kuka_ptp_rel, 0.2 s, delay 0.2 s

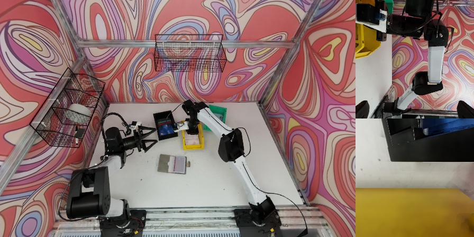R joints 31 153 147 -77 -5 -65, 454 -16 33, 8 16 -98, 99 10 10, 0. L joints 5 82 31 43 76 -83, 314 170 211, 34 -94 -4, 3 -3 100, 90. Camera -130 61 878, 64 -1 -77, -1 -100 0

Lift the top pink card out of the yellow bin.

R: PTP_REL {A1 0.29, A2 -6.66, A3 -9.65, A4 6.25, A5 0.59, A6 0.61}
L: GRIP(91.0)
